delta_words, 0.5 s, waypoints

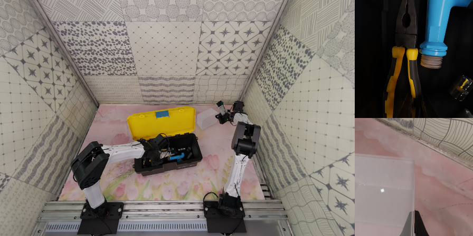R 289 825 693, -45 66 61, 80 0 59, 4. L -107 858 384, 16 96 23, 27 18 -95, 13. Camera 884, 0 77 63, 100 0 0

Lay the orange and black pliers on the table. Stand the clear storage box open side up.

R left 7 up 47 near 13 tipnear 8 cw 7 tipleft 4 close 4 L left 15 up 57 near 19 tipnear 4 tipleft 4 close 13
